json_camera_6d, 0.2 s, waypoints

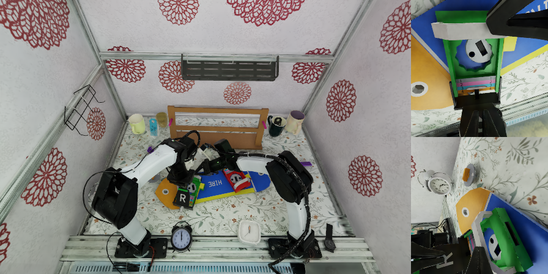R -41 169 890, -87 39 31, 42 24 88, 0. L -90 214 816, 12 74 66, 95 12 -30, 6. Camera 876, 1 -64 -77
{"right": {"position": [-0.041, 0.169, 0.890], "rotation": [-0.273, -0.889, 0.368, 0.418, 0.236, 0.878], "gripper": 0.000}, "left": {"position": [-0.090, 0.214, 0.816], "rotation": [0.300, -0.666, 0.683, 0.946, 0.117, -0.302], "gripper": 0.006}}

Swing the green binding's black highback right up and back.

{"right": {"position": [-0.041, 0.171, 0.892], "rotation": [-0.270, -0.888, 0.372, 0.428, 0.236, 0.872], "gripper": 0.000}, "left": {"position": [-0.098, 0.231, 0.778], "rotation": [0.301, -0.659, 0.690, 0.932, 0.049, -0.359], "gripper": 0.005}}
